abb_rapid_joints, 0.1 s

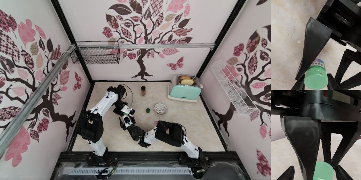R joints 73 132 61 76 40 -11, 263 172 127, 84 54 7, 53 -84 12, 65. L joints -17 99 83 -77 14 100, 273 172 138, -12 -20 -97, -88 47 1, 34. Camera -124 72 885, 65 1 -76, 0 -100 -2
T_ROB_R: MoveAbsJ [72.5,131.5,60.9,76.4,39.6,-10.9], vmax, fine, tool0;
T_ROB_R: g_MoveTo 64.5;
T_ROB_L: MoveAbsJ [-16.7,99.1,83.2,-77.0,14.1,100.3], vmax, fine, tool0;
T_ROB_L: g_MoveTo 33.6;

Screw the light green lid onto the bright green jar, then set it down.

T_ROB_R: MoveAbsJ [74.9,130.0,55.5,76.8,44.9,-11.0], vmax, fine, tool0;
T_ROB_R: g_MoveTo 64.7;
T_ROB_L: MoveAbsJ [-16.8,99.6,84.0,-76.6,14.1,98.5], vmax, fine, tool0;
T_ROB_L: g_MoveTo 18.0;
